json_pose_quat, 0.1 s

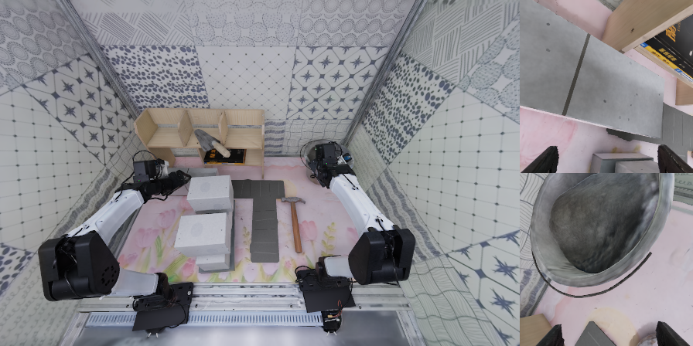R 380 -363 224, 62 -33 -71, -77 -44 -46, 66. L 416 262 176, 65 -34 -68, 11 -84 52, 71. Camera -75 -44 804, 63 -6 -78, -10 -100 0
{"right": {"position": [0.380, -0.363, 0.224], "rotation": [0.043, -0.761, 0.528, -0.375], "gripper": 0.066}, "left": {"position": [0.416, 0.262, 0.176], "rotation": [0.238, 0.906, 0.147, 0.318], "gripper": 0.071}}

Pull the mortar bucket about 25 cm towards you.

{"right": {"position": [0.378, -0.371, 0.219], "rotation": [0.054, -0.734, 0.597, -0.321], "gripper": 0.065}, "left": {"position": [0.423, 0.244, 0.203], "rotation": [0.295, 0.896, 0.174, 0.284], "gripper": 0.070}}
